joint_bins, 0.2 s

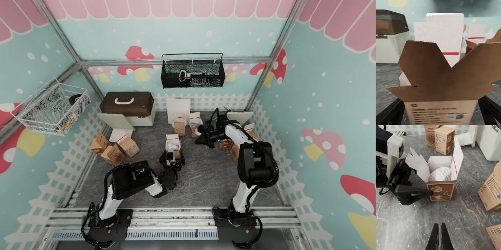R joints 4 107 79 -55 -59 -82, 348 -131 143, -2 86 -51, 100 1 -2, 2. L joints -64 127 41 88 -63 0, 317 11 83, 100 0 -1, 0 -100 2, 93. Camera -55 -76 795, 63 0 -77, 0 -100 0

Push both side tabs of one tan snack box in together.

128 128 128 128 128 128 5 123 117 121 114 120 126 255
